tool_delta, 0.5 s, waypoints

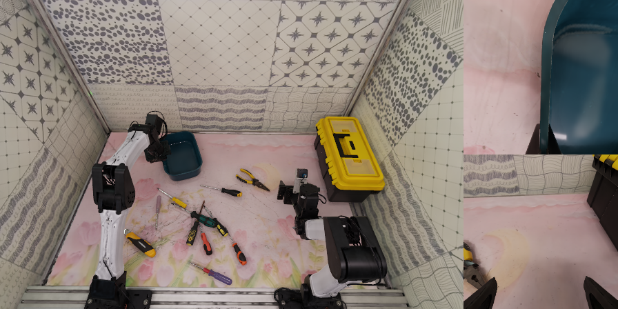R 256 821 513, 0 40 92, 100 3 -2, 92. L -292 852 659, 4 96 27, 94 -13 32, 4. Camera 902, 1 78 63, 100 -1 0

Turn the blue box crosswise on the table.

R500500500 L503501478496499499496
